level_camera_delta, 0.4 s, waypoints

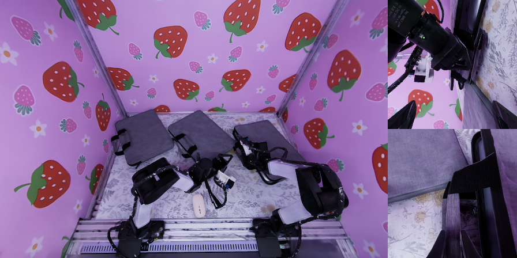R 275 827 484, -24 74 63, 94 1 35, 19. L 167 764 408, 82 23 53, -19 97 -12, 92. Camera 879, -1 77 64, 100 1 0

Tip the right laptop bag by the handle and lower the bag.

R499496503502499501494 L500500500500500500501
